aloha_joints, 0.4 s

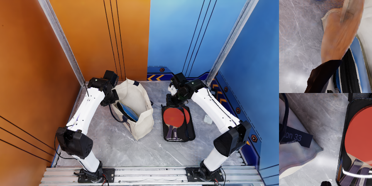R joints 26 98 101 -74 -11 26, 321 -116 227, 21 31 -93, 6 -95 -30, 0. L joints -15 96 104 -80 -8 -37, 345 232 243, 34 7 -94, 38 -92 7, 5. Camera -136 55 879, 65 0 -76, -1 -100 -1
[-0.268, 1.678, 1.809, -1.392, -0.148, -0.653, 0.05, 0.453, 1.714, 1.768, -1.299, -0.198, 0.448, 0.00]

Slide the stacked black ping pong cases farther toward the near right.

[-0.257, 1.668, 1.778, -1.387, -0.113, -0.634, 0.00, 0.489, 1.653, 1.460, -1.037, -0.154, 0.617, 0.00]
